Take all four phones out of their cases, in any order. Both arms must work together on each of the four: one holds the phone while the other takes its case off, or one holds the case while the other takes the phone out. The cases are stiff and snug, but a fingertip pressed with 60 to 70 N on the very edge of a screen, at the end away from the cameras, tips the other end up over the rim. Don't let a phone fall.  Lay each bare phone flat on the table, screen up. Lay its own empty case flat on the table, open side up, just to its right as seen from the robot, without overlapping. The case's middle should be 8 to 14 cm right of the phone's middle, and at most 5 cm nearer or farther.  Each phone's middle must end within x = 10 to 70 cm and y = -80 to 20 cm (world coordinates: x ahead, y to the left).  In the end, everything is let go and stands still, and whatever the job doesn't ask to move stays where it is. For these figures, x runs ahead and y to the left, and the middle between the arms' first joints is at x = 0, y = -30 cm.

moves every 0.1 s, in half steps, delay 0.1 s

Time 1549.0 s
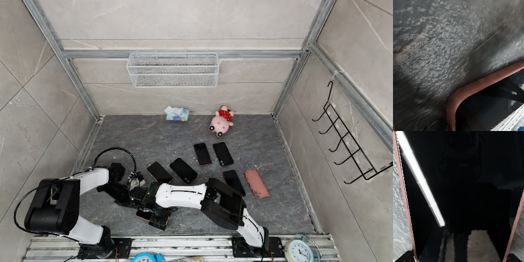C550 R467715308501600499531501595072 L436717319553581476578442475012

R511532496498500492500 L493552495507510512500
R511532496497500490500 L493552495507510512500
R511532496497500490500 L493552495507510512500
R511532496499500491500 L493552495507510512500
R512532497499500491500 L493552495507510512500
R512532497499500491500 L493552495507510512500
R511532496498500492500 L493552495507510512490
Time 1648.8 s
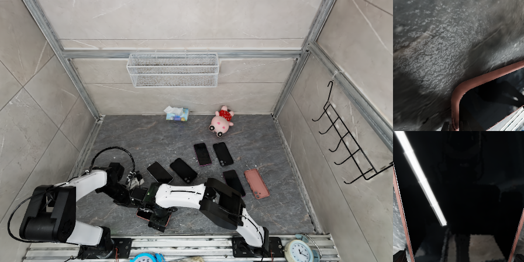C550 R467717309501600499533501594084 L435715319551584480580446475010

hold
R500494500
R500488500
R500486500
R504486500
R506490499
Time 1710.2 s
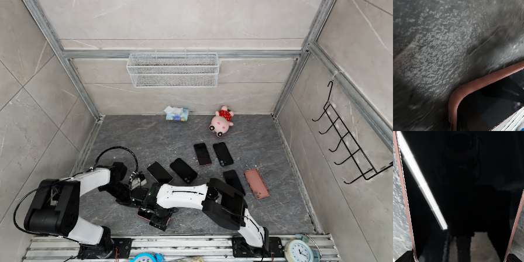C550 R468715308501600499535500594072 L437717320550583477579445472007

R514534496497502490500 L500554493508508509495
R514534496497500490500 L500554493508508509495
R515534498497502490500 L499554491508508509495
R515534498498502489500 L499554491508508509495
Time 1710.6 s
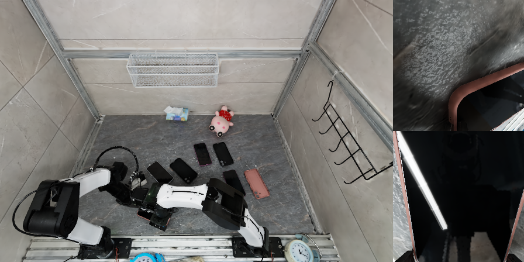C550 R468715308501600499535500594072 L437717320550584477579445472007

R514534496498500489500 L499554491507508508495
R514534496497502490500 L500554493507510508495
R513534499497502490500 L499554491507510508495
R515534498497502490500 L502566496511510510495
R515534498497502490500 L503574501514510513495
R514532496498500489500 L502582508519512517495
R514532496498500489500 L499590514526512520495
R513530499497502490500 L496596521529512525495
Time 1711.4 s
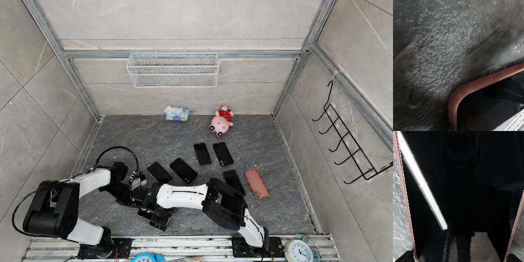C550 R469715308501600499535500594072 L437717320549584477579446471007

R513530499497502490500 L495602526532512527495
R512528497497502490500 L489602529533510529495
R512528497497500490500 L487606533534510531495
R512530497498500492500 L487604533533510529495
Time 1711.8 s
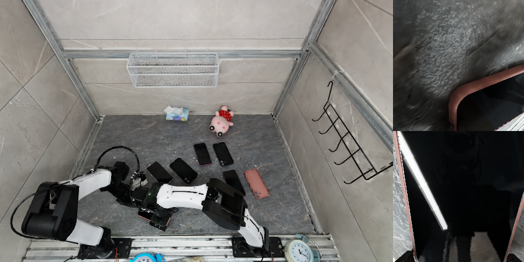C550 R469715308501600499535500594072 L437717320546586478581449470006

R511530498498502492500 L487602533532510527495
R512530497499500491494 L487602533531510526495
R513532499498502489494 L486600531531510526495
R513532499497502490495 L486600531531510526495
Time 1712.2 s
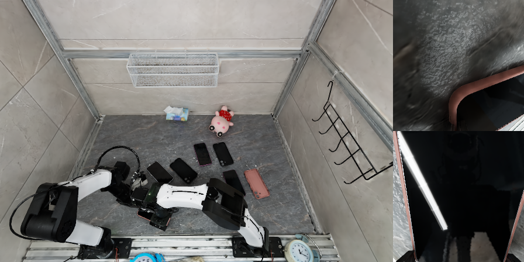C550 R469715308501600499535500594071 L437717320545587479582451470006

R512532497497502490495 L486598531530510524495
R512532497497502490495 L484598532530510524495
R512534497497500490505 L484598532530510524495
R513534499497502490500 L484596532530510524495
R513534499497502490500 L484596532532510523495
R512536497498502489500 L485580522526508520495
R512536497499500491500 L487566514520506518495
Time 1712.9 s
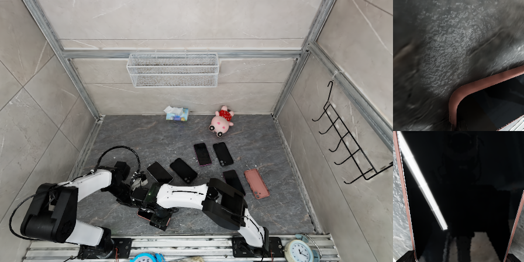C550 R469715308501600499535500594070 L437716320544587479582451469006

R512536497497500490500 L486554508516506516495
R512536497497502490500 L486544504514506515495
R512536497497502490500 L484540505511506515495
R512536497497502490500 L483532498508506514495
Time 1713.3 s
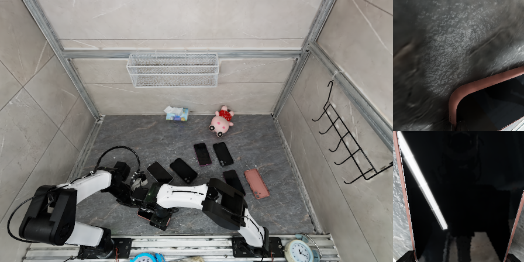C550 R469715308501600499535500594070 L437716320544588480582452469006

R513536499497502490500 L483526491503506512496
R513536499497502490500 L480518486498504513496
R512538497499502491500 L481512483495504512497
R512538497499500491500 L482508478493504509500
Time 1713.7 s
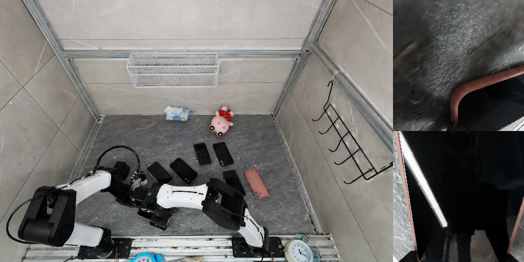C550 R469715308501600499535501594066 L437716320542589481583454469002

R513538499499502491514 L482508478493504509500
R513536499498502489500 L483508480493504509500
R513536499497502490494 L485510479493504509500
R509536492497500490487 L485514479493504509500
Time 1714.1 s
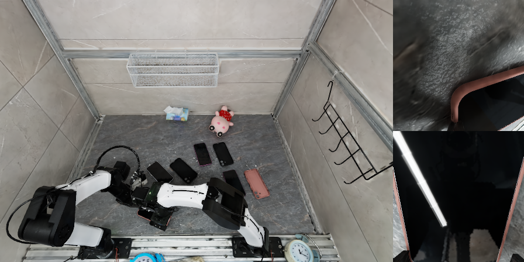C550 R469715309501600499536500593076 L437716320542589481583454468001

R500500500500500500492 L500500500500500500500
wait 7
R499498498
R499494498
R499492498
R499490498
R496490500
R496490500
R496490500
R496490500
R496490500
R496490500
R496490500
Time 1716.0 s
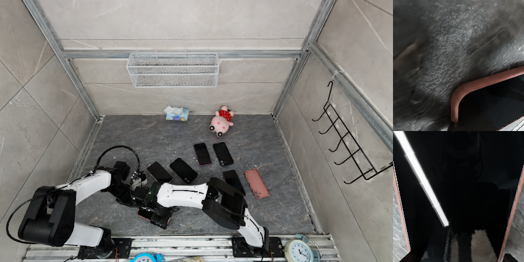C550 R469715309501600499536500593066 L437716320542589481583454468001

R496492500
R497494502
R498496501
hold
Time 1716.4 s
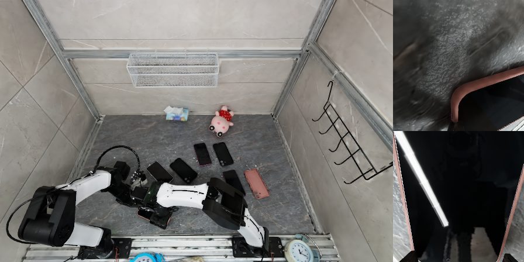C550 R469714309501600499536500593066 L437716320542589481583454468001

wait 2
L498494501500500500514
L498488501500500500510
L497488499497496490507
L496490500492490482500
L499494498493492481500
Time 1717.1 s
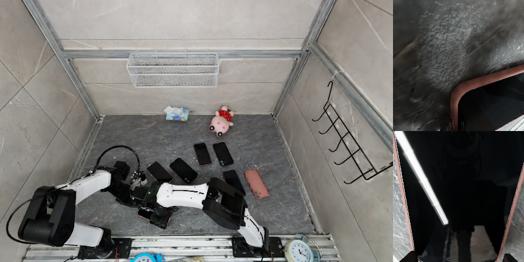C550 R469714309501600499536500593066 L436715320544588481583452471011

L501498495495496484500
L508496493498502489500
L507496491499502491500
L505498493499502494500
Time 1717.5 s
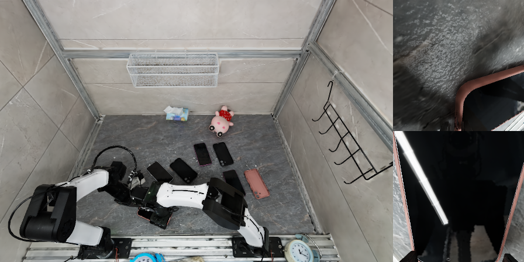C550 R469714309501600499536500593066 L436716320548586481581448473011

L505498493499502494500
L502498492499502494500
L504498491499502494500
L502498492
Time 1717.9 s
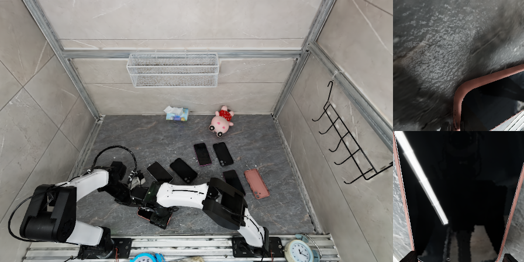C550 R469714309501600499536500593066 L436715321549585481581448473011

L502500492
L500500493
L500500496
L500500496
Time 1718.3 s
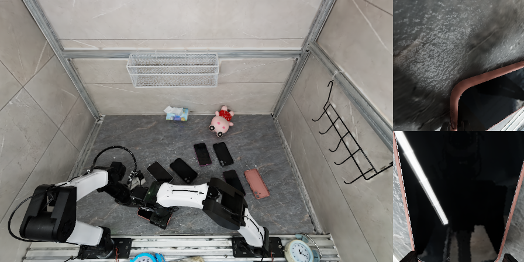C550 R469714309501600499536500593066 L436715320550584480579446472011

hold
hold
hold
hold
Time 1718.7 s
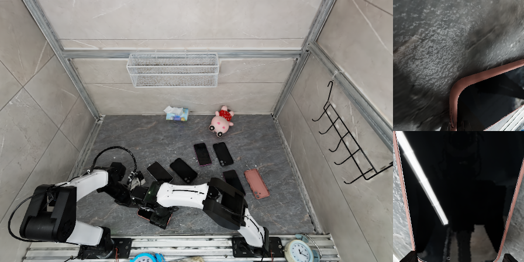C550 R468714309501600499536500593066 L436715319550584480579446473011

hold
R500500500500498500516
R501500502500498500516
R500500500500498500509
hold
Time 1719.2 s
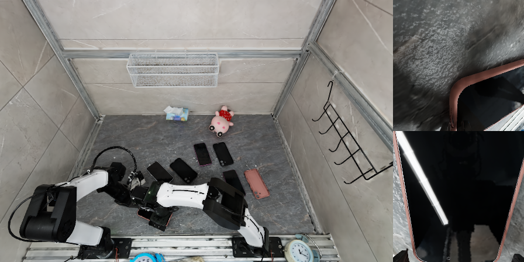C550 R468714309501600499536500593081 L436715319550584480579446473011

hold
hold
hold
hold
hold
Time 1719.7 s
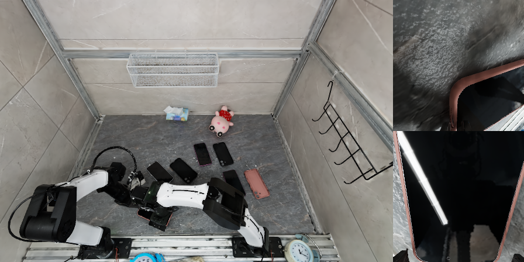C550 R468714309501600499535500594081 L436715319550584480579446473011

hold
R500500500500500500490
R500500500500500500490
R500500500500500500494
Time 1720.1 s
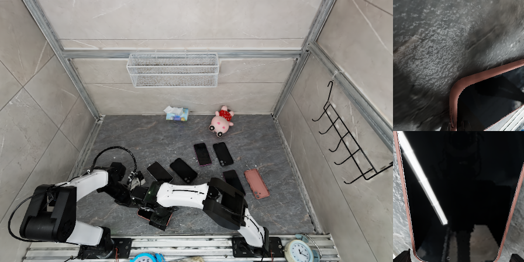C550 R468714309501600499535500594072 L436715319550584480579446473011

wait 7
R499502498500502500500
R500504496500504500500
R500504496
R500502496
R501504495
R501502495
R502504496
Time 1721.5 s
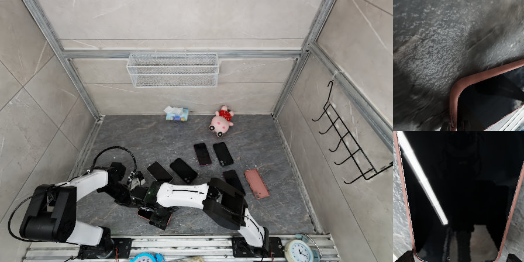C550 R468714309501600499535500594072 L436715319550584480579446473011

R502502496
R503502498
R503504498
hold
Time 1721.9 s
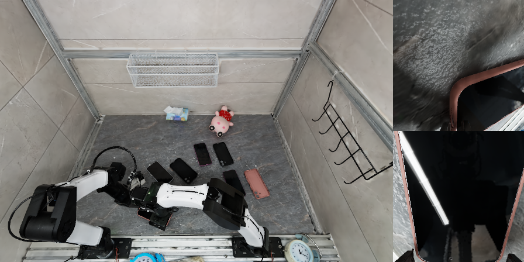C550 R468714308501600499536500593072 L436715319550584480579446473011

R503502498
R504502500
R503502501
hold
hold
hold
R502502499
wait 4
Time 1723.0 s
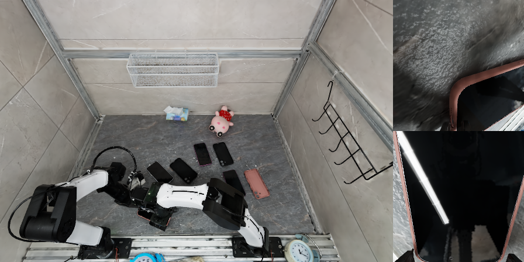C550 R469714308501600499536500593072 L436715319550584480579446473011

hold
hold
hold
hold
hold
hold
hold
hold
R499500498
hold
hold
hold
hold
hold
R498500501
R499500503
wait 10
R499500503
R499500503503500501500
hold
hold
hold
hold
hold
hold
hold
hold
hold
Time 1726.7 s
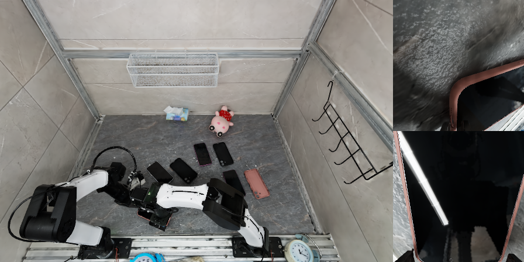C550 R468714308501600500536500593072 L436715319550584480579446473011

hold
hold
hold
hold
hold
hold
hold
hold
R501500497
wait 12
R499500498
hold
hold
hold
hold
R500502500
R500506500
R500510500
R500512500
R504516500498500497500
R506520499
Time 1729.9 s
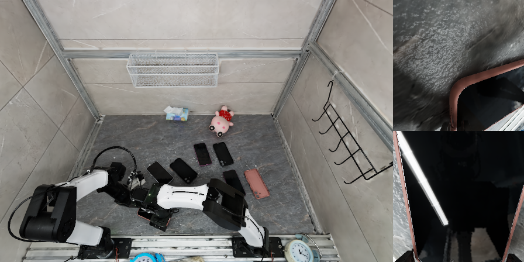C550 R469715308501600500536500593072 L436715319550584480579446473011

R511524498498500492500
R512528497497500490500
R516532495496500489500
R518538494496500489500
R518538494496500489500
R519538496496500489500
R519538496495500487500
R519536496495500487500
R519538496495500487500
R518538494496500489500
R518538494496500489500
R519538496496500489500
R519538496495500487500
R508520498498500492500
R498502501499500498500
R498496501
R498492501
R497492502
R497494502
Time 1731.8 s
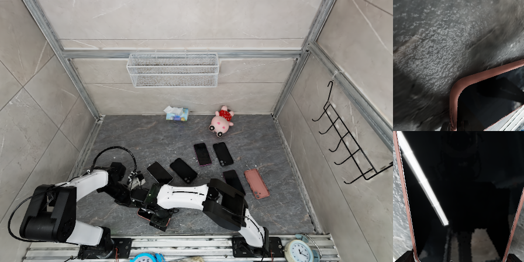C550 R469715308501600500536500593072 L436715319550584480579446473011

R498494501
R500496500
R500496500
R500496500
R500496500
R500496500
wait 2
R500500500
R498502501
R498506501
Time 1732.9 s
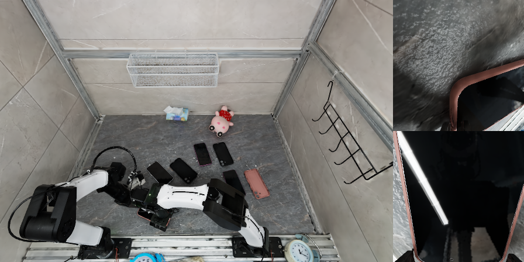C550 R469715308501600500536500593072 L436715319550584480579446473011

R498508501
R503516501
R504520500498500497500
R511526498
R512528497498500492500
R515534498498500492500
R519538496497500490500
R519538496497500490500
R519538496497500490500
R519538496497500490500
R519538496497500490500
R519538496496500489500
R520538498497500488500
R520536498498500489500
R517536497497500490500
R517538497497500490500
R517538497497500490500 L501502502
R517538497497500490500 L504502502500504500500
R519536496497500490500 L504502502
R519538496496500489500 L502502503
R519536496498500489500 L502502503
R519536496498500489500 L502502503
R517538497497500490500 L502502503
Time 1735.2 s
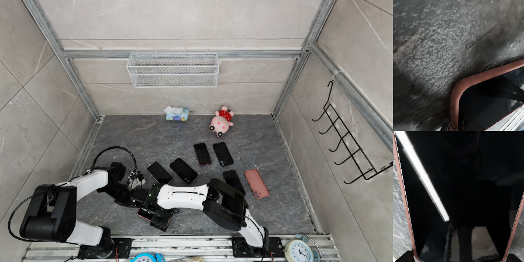C550 R469715308501600500536500593072 L436715319550584479579446473011

R519538496497500490500 L500500504
R519538496496500489500 L501498506
R519538496496500489500 L500498507
R519536496497500490500 L500498504
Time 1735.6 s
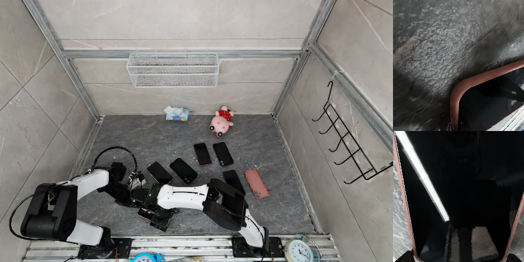C550 R469715308501600500536500593072 L436716319550584479579446472011

R517536497497500490500
R517538497497500490500
R519538496497500490500
R519538496497500490500 L502502496498502501500
R520536498498500489500 L507506491496504500500
R520536498497500488500 L506508490494504501500
R519538496496500489500 L504510491493502500500
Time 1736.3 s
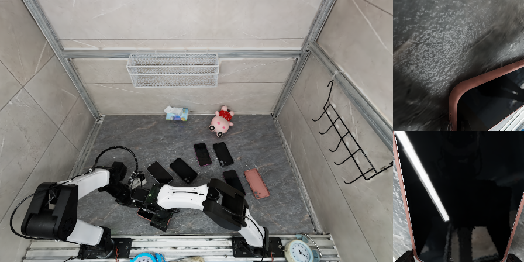C550 R469715308501600500536500593072 L437716319550584477579446471011

R519536496497500490500 L501508490494500501500
R517538497497500490500 L502510487491502501500
R517538497497500490500 L501512478489502502500
R517538497497500490500 L502516468487502501500
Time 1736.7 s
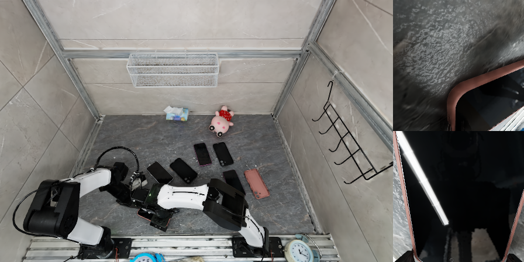C550 R469715308501600500536500593072 L437716319549583475579445472011

R519538496497500490500 L502518471489502502500
R519538496497500488500 L501522474492502502500
R520538498497500488500 L500528477495504503500
R519538496497500488500 L500534479496504505500
R517538497497500490500 L500538479498506504500
R517538497497500490500 L499544482499506505500
R517536497497500490500 L500548484501508506500
R519536496497500490500 L499554487504508507500
R519536496496500489500 L499552487504508507500
R519536496497500488500 L498550489504508507500
R519536496497500488500 L499548494507508508500
R519536496498500489500 L500548493507508508500
R519536496497500490500 L499548491506506506500
R519536496497500490500 L499548491506506506500
R519536496497500488500 L499548491506506506500
R519536496497500488500 L499548494506506506500
R519536496497500488500 L499548494506506506500
R519536496498500489500 L499548494507506508489
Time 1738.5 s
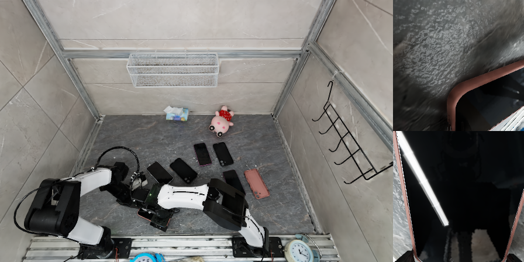C550 R469715308501600499536500593072 L437717319549583475578445471011

R517536497497500490500 L500548493507506508489
R519536496497500488500 L499546494507506508491
R519536496497500488500 L499552487502506508491
R519536496497500488500 L497550483503506505500
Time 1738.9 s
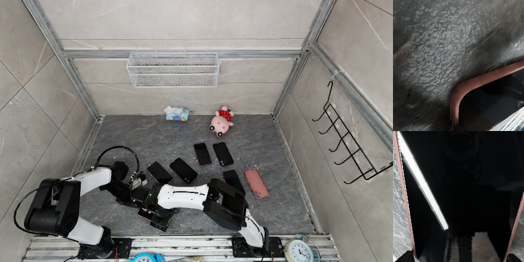C550 R469715308501600499537500593072 L437716319548584475579446471002

R519536496498500489500 L499550482503506505500
R517536497498500489500 L500546488505506504500
R519536496497500488500 L500548488503506505500
R519536496497500488500 L500546488503506505499
R519536496497500488500 L500546488503506505499
R517536497498500489500 L500546488503504505499
R517536497498500489500 L500546488503504505499
R517536497498500489500 L500546488503504505499
R519536496497500488500 L500546488503504505499
R519536496497500488500 L500546488503504505499
R519536496498500489500 L500546488503504505499
R517536497498500489500 L500546488503504505499
R519536496497500488500 L500546488503504505500
R519536496497500488500 L500546488503504505499
R519536496497500488500 L500546488503504505500
R517536497498500489500 L500546488502504503500
R517536497498500489500 L499552487501506506500
R517536497498500489500 L499556487502506508500
R519536496497500488500 L497554488504506507500
R519536496497500488500 L498554489504506507500
R519536496498500489500 L498554489504506507500
R517536497498500489500 L498554489504506507500
R519536496497500488500 L498554489504506507500
R519536496497500488500 L498554489504506507500
R519536496497500488500 L498554489504506507500
R517536497498500489500 L498554489504506507500
R517536497498500489500 L500500500500500500500
R517536497498500489500
R519536496497500488500 L499504494
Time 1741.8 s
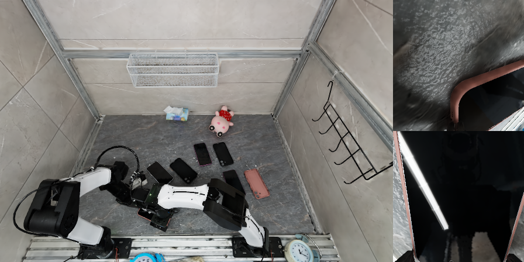C550 R469715308501600499537500593072 L437716320548584475579446470002

R519536496497500488500 L499506494
R519536496497500488500 L499506494
R517536497498500489500 L499516494
R517536497498500489500 L499526491499502503500
R517536497498500489500 L499526491
R519536496497500488500 L498532489498504504500
R519536496497500488500 L497538488499504505500
R519536496497500488500 L497544488499504505500
R517536497498500489500 L496550486500506507500
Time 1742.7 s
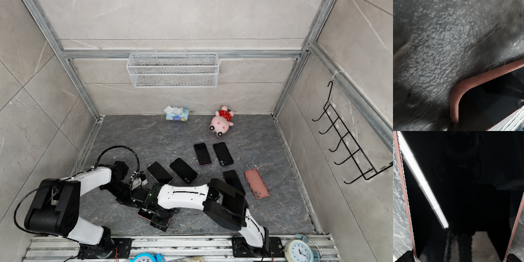C550 R469715308501600499537500593072 L437716320548584475579446469002

R517536497498500489500 L498554485500506507500
R517536497498500489500 L498558485502508508500
R519536496497500488500 L496558486502508508500
R519536496497500488500 L497556488504506507500
R519536496497500488500 L498554492505506509500
R517536497498500489500 L498554492505506509500
R517536497498500489500 L498556492505506509500
R517536497498500489500 L498556492505506509500
R519536496497500488500 L498554492505506509500
R519536496497500488500 L498554492505506509500
R519536496497500488500 L498554492505506509500
R517536497498500489500 L498546492504506507500
R517536497498500489500 L498536492503504505500
R517536497498500489500 L498528492500504504500
R519536496497500488500 L497520488498502504500
R519536496497500488500 L498524485
R519536496497500488500 L498524485
R517536497498500489500 L498524485
R517536497498500489500 L498524485
R517536497498500489500 L498524485
R519536496497500488500 L498524485
R519536496497500488500 L498524485
R519536496497500488500 L498524485
R517536497498500489500 L498524485498502504514
R517536497498500489500 L498524485498502504510
R517536497498500489500 L498524485497502502506
R517536497498498489500 L506520483
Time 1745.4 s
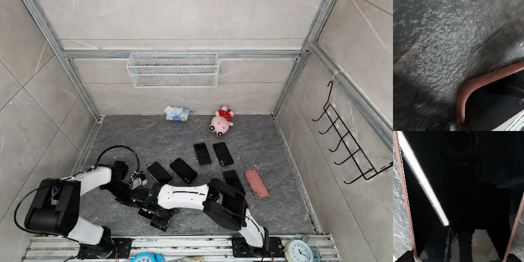C550 R469715307501600499537500593072 L436717320546585475579448469012

R517536497498498489500 L503520482
R517536497498498489500 L503522482
R517536497498500489500 L503522482
R517536497498500489500 L503522482
R517536497498500489500 L503522482
R517536497498498489500 L503522482
R517536497498498489500 L503522482
R517536497498498489500 L503522482
R517536497498500489500 L503522482
R517536497498500489500 L503522482
R517536497498500489500 L503522482
R517536497498498489500 L503522482
R517536497498498489500 L503522482
R517536497498500489500 L503522482
R517536497498500489500 L503522482
R517536497498500489500 L503522482
R517536497498498489500 L503518485
R517536497498498489500 L502514487496500500500
R517536497498500489500 L501508490
R517536497498500489500 L499504494498500501500
R517536497498498489500 L498500497
R517536497498498489500 L496496498
R517536497498500489500 L501494497501494497500
R517536497498500489500 L505494497500486493500
R517536497498498489500 L504496495500486493500
R517536497498498489500 L505500493499488494500
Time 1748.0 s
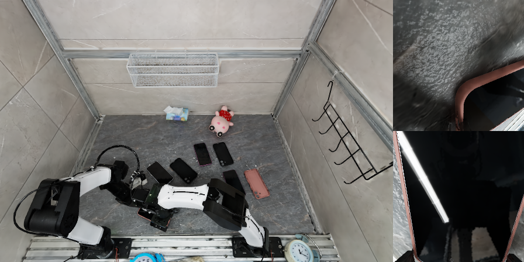C550 R469715307501600499537500593072 L436716320547585476579448468010

R517536497498498489500 L504500491497490495500
R517536497498500489500 L504500491497492495500
R517534497498500489500 L504500491497492495500
R517536497498500489500 L503500489497492495500
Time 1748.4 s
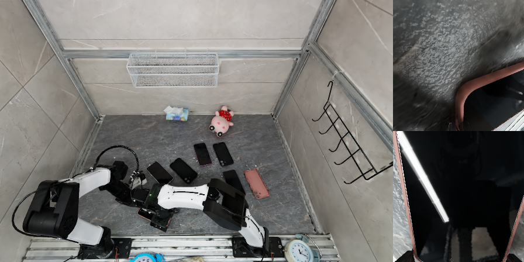C550 R469715307501600499537500593072 L436716320547585477579448469010

R517536497498498489500 L503500489497492495500
R517536497498498489500 L504500491498494497500
R517536497498500489500 L504500491
R517536497498500489500 L504500491
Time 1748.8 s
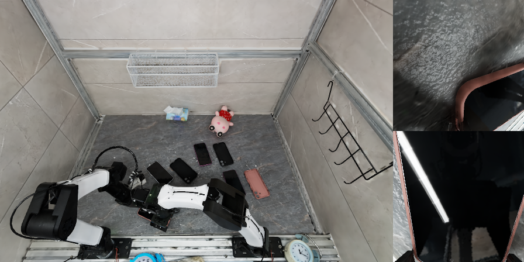C550 R469715307501600499537500593072 L436716320549585480580447471010

R517536497498500489500 L504500491
R517536497498498489500 L502498492
R517536497498498489500 L503498494
R517536497498498489500 L501498495
R517536497498500489500 L501498495
R517536497498500489500 L501500495
R517536497498500489500 L501500495
R517536497498498489500 L501498495
R517536497498498489500 L501500495
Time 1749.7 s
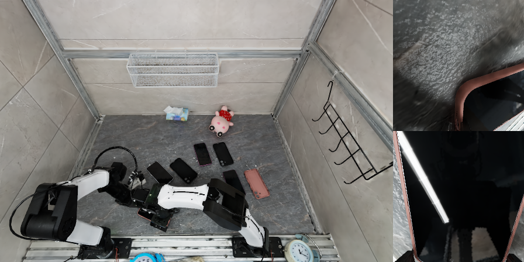C550 R469715307501600499537500593072 L436716320550584480580446472010

R517536497498498489500 L500500496
R517536497498500489500 L497500506
R517536497498500489500 L495500512
R517536497498500489500 L497500511
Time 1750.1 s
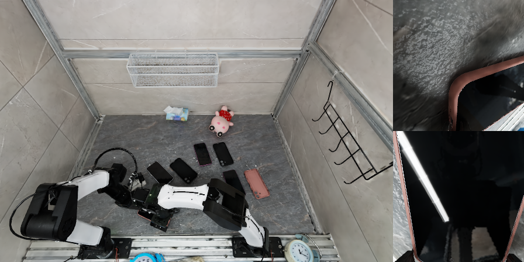C550 R469715307501600499537500593072 L437716318551583477579444474010

R517536497498498489500 L497500511
R517534497498498489500 L497500511
R517536497498498489500 L495500512
R517536497498500489500 L495500512
R517536497498500489500 L500502512
R517536497498500489500 L503502510
R517534497498498489500 L501502506
R517536497498498489500 L500502504
R517536497498500489500 L500502504
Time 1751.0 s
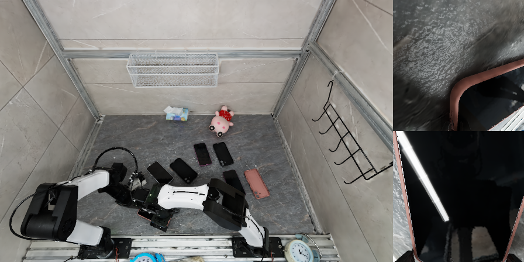C550 R469715307501600499537500593072 L437716319550584478579445472010

R517536497498500489500
R517536497498500489500 L500502504
R517536497498498489500
R517534497498498489500
R517534497498500489500
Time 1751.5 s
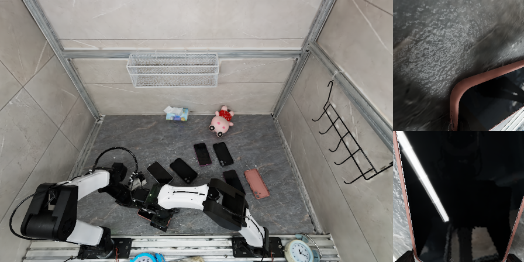C550 R469715307501600499537500593072 L437716319550584478579446473010

R517536497498500489500
R517534497498500489500
R517536497498498489500 L500500500
R517536497498498489500
R517534497498498489500
R517534497498500489500
R517536497498500489500
R517536497498500489500
R517534497498498489500
R517536497498498489500
R517536497498498489500
R517534497498500489500 L502502496497502499500
R517534497498500489500 L504502495497504499500
R517536497498500489500 L504504495
R517536497498498489500 L503504494
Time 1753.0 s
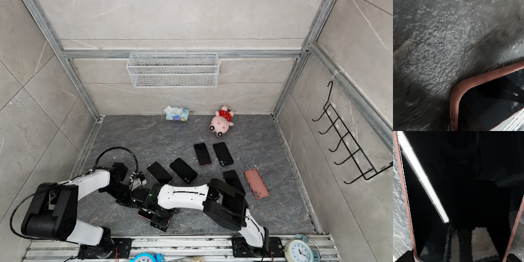C550 R469715307501600499537500593072 L437716319550584478579446472010

R517536497498498489500 L503508489493502500500
R517534497498498489500 L504510484491504501500
R517536497498498489500 L504514475488504500500
R517536497498498489500 L503518466487504501500
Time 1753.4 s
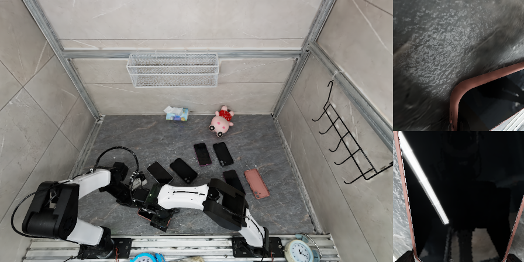C550 R469715307501600499537500593072 L437716319549584477579446472010

R517536497498498489500 L504520467488504500500
R517536497498498489500 L503522470491504501500
R517536497498498489500 L501530474492506502500
R517536497498498489500 L499534475495506503500
R517536497498498489500 L499540478496508505500
R517536497498498489500 L500544479499508505500
R517536497498498489500 L497550483501508506500
R517536497498498489500 L496554486502510508500
R517536497498498489500 L497554488505510509500
R517536497498498489500 L497552490505510509500
R517536497498498489500 L497550490507510508500
R517536497498498489500 L498550492507510508500
R517536497498498489500 L499550491506510506500
R517536497498498489500 L498550492507510508500
R517536497498498489500 L498550492507510508500
R517536497498498489500 L498550492507510508500
R517536497498498489500 L498548492506510506500
R517536497498498489500 L498548492506508506491
R517536497498498489500 L498550492506508506491
R517536497497498488500 L494552485503510510494
